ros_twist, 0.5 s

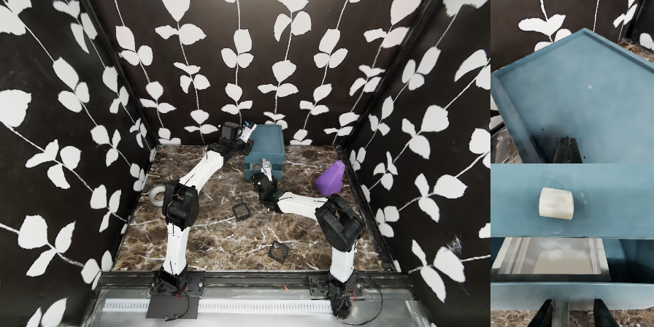R 438 -49 119, 89 -7 -45, -5 -100 4, 36. L 554 19 236, 66 -59 -46, -67 -75 0, 0. Camera -113 52 907, 62 -1 -78, 0 -100 1

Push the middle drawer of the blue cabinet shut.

right_twist: {linear: {x: 0.045, y: -0.001, z: 0.000}, angular: {x: 0.00, y: -0.01, z: 0.00}}
right_gripper: {position: 0.036}
left_twist: {linear: {x: 0.000, y: 0.000, z: 0.000}, angular: {x: 0.00, y: -0.01, z: 0.00}}
left_gripper: {position: 0.000}
